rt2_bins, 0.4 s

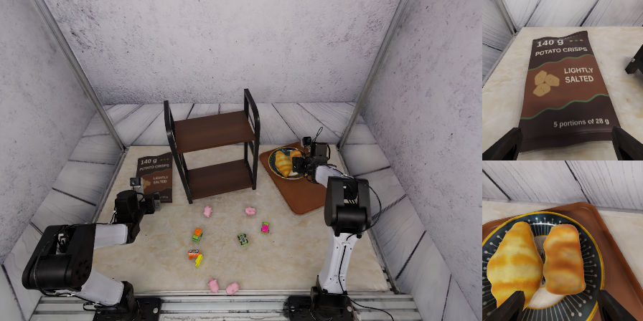R 558 -334 94, 75 7 -65, 9 -100 0, 71. L 389 333 86, 87 11 -48, 11 -99 -4, 87. Camera -130 -59 886, 66 0 -75, -1 -100 -1

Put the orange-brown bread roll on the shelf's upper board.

0 128 128 128 128 128 128 52 128 128 128 128 128 128 0
